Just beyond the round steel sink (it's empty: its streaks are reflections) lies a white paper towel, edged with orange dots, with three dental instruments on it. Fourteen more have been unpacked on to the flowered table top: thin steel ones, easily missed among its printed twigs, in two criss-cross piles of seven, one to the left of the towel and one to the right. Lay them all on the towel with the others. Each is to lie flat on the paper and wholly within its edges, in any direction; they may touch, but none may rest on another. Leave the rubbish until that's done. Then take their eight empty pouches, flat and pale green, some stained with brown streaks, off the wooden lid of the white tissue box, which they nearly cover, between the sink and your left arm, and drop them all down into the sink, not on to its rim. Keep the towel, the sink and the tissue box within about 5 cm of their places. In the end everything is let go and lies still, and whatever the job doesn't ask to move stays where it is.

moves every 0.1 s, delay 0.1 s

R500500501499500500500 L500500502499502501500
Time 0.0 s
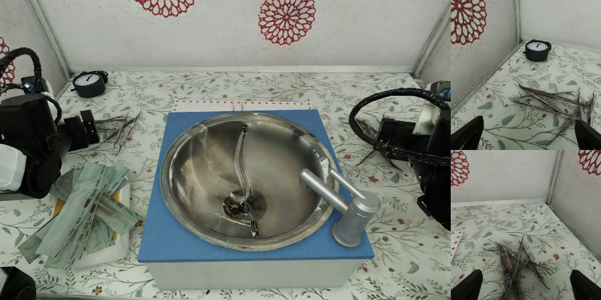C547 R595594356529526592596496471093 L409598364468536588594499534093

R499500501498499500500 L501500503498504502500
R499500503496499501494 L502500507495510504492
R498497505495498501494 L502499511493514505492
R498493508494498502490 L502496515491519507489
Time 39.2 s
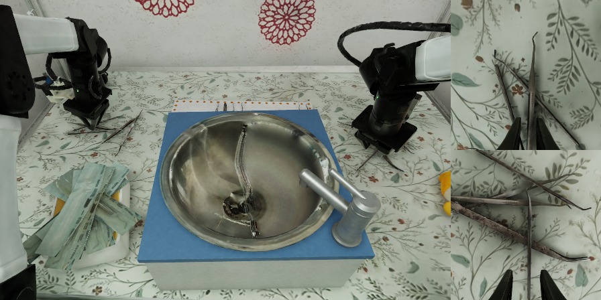C547 R586618357521596519563501422029 L411619385478597504523501597016

R502515499 L502506501
R502514499 L503504501
R502514498 L502504501
R502512498 L502504500
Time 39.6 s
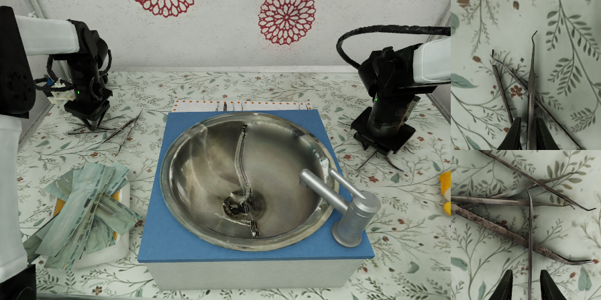C547 R586620357521596518563501422029 L411620385478597504523501597016

R502507499 L502504500
R501502501 L502503500
L502502501
L502500500
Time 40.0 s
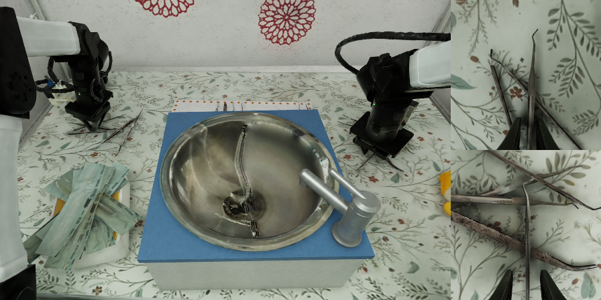C547 R586622357521596517562500422029 L411621385478597504523501597016

hold
hold
hold
hold
R500500499500500500471 L501499500500501500485
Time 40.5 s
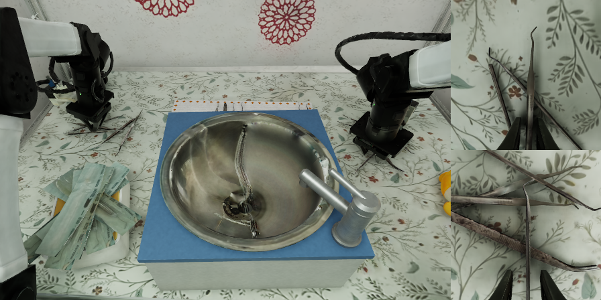C547 R586622357521596517562500422029 L412621385477597504524501597016

R500500500500500500471 L501500500500501500485
R500500500500500500489 L500499499500500499495
R500499500 L500499499500500499495
R499496499 L500492500
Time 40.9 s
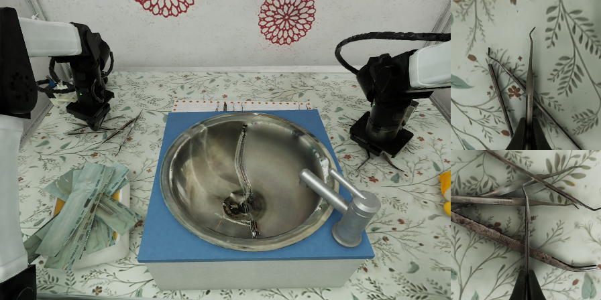C547 R586622357521596517562500422003 L412621385477597504524501597005

R498492498 L501485500
R498482498 L502469500500501499496
R498472499 L503453501500503499496
R497459505500498501498 L509447504502507500496
R495448513502497501498 L514450503502511500496
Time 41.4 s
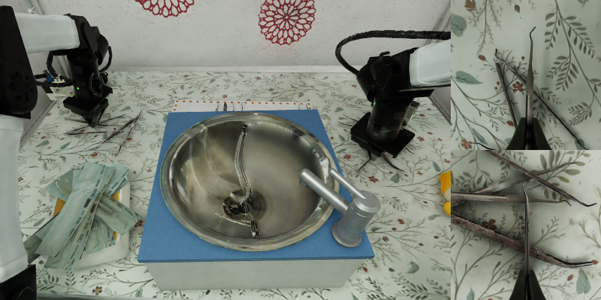C547 R586621356521597514562498421003 L412616386477597503525503597005

R491447522503494501498 L524459500501516500496
R488454524502491501498 L529461502502520500496
R482466526499486501498 L533464505504523499496
R477478529497483501498 L535467507505524499496
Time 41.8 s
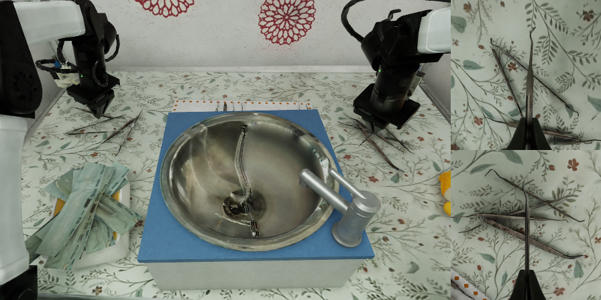C547 R586607365521596520564502423003 L419609385477597504539505592005

R479491519495485501498 L525473506505518499496
R473495516494482502498 L527478506505519499496
R469494517495481502498 L530481506505520499496
R464491523497478503498 L537481508505524498496
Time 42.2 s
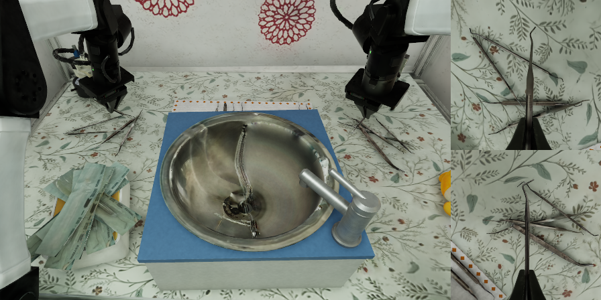C547 R582604373520596519572499431003 L428606385478597509557506582005

R460492523497477503498 L543479511506526498496
R460494517496476503498 L545478512507526498496
R460496514496476503498 L544478511507526498496
R459497510496476503498 L544479511507526498496
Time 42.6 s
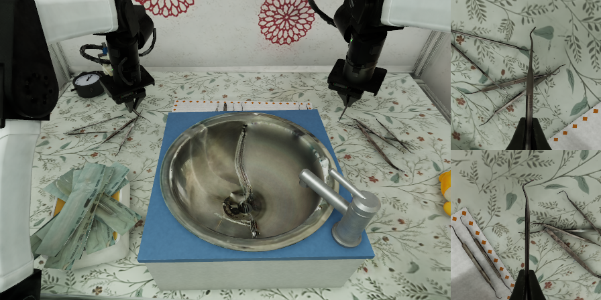C547 R573603383515596522584499446003 L441606386481597513576506565005

R458497508497476503498 L545479512507526497496
R456497506497476503498 L546480512507526497496
R455498504497477503498 L548480513507526497496
R465497501498482503498 L536480514507519497496
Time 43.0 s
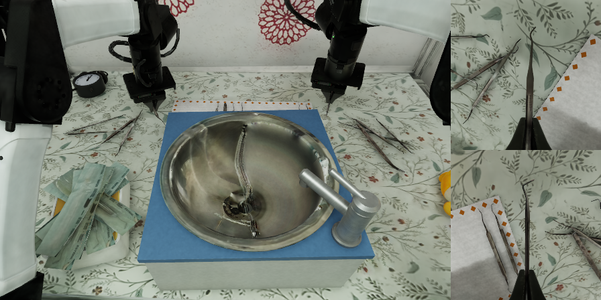C547 R563603387510597522593498464003 L454605385486597518590506542005

R467499498498483503498 L536482516507518497496
R468500497497483503498 L538489515505519497496
R471500499498486503498 L533493513504516497496
R470504498499487503498 L539499511503517497496
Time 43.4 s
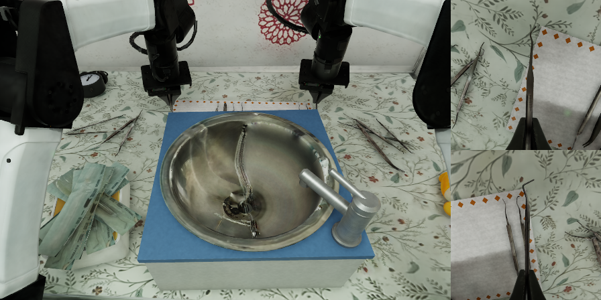C547 R555604388507597521597498477002 L465602387491597524597503525005

R471507495498487503498 L542501510502518498496
R475507495499489503498 L537499512503516497496
R477518496499490503498 L537505510503515497496
R480527497499492503498 L535510508502514498496
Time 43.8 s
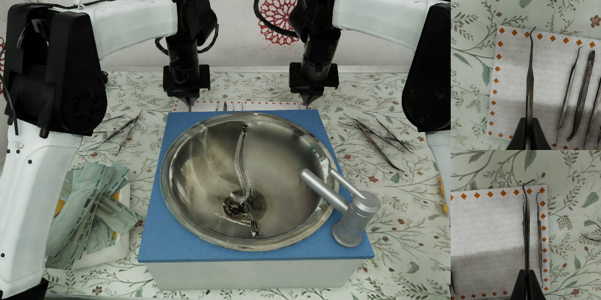C547 R550606388506598521599498485002 L477604388495597525600503508005

R483522498500493503498 L526507510503510497496
R484519502501494504498 L520512511504507497496
R485515504502495504498 L513513510504504496496
R486516503502496504498 L509516510504502496496
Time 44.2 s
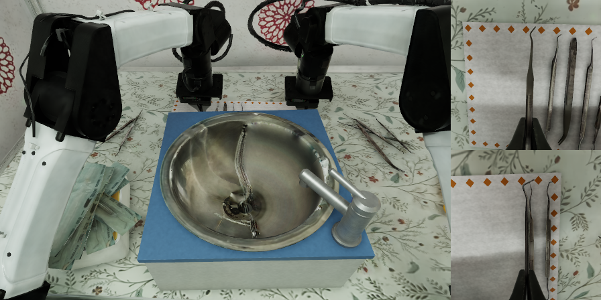C547 R548613387505598519599497487002 L483610388497597525600504498005

R486516501501496504498 L509516509503502496496
R487513501500496504498 L509511510504502496496
R486509502501496504498 L509509510504502496496
R486507501501496504498 L508509509503501497496
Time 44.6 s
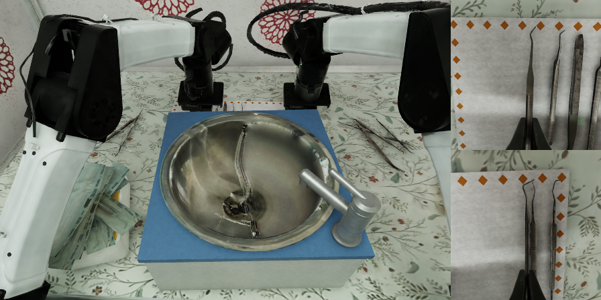C547 R548617387505598520599497488002 L484615388497597525600504498005

R487507500500496503498 L508508508503501497496
R487507499500496503498 L507508507502501497496
R488507499500496503498 L507509506502501497495
R488508499500496503498 L506509506502501497495
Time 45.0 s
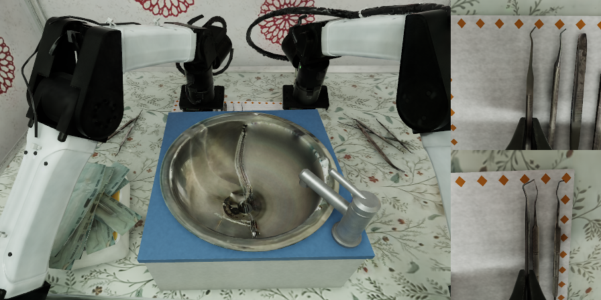C547 R548619387505598520599498488002 L484617389498597526600503497006

R488506499500496503498 L506507506502501497495
R488504499500496503498 L506504506502501497495
R488503499500496503498 L506501507502501497495
R488503498499496503498 L506501506502501497495
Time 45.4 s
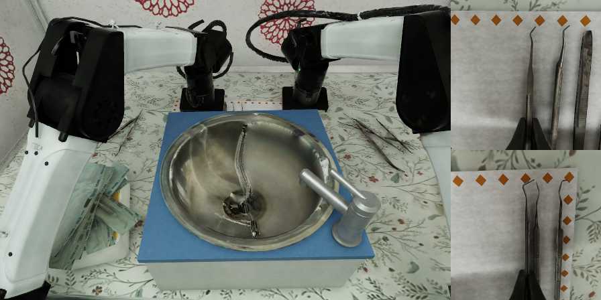C547 R548620388505598521599498488002 L484619389498597526600503497006

R489503498499496503498 L506501506502501497495
R488503498499496503498 L506501506502501497495
R490502499499496503498 L505501505
R493501499500497502498 L503500503
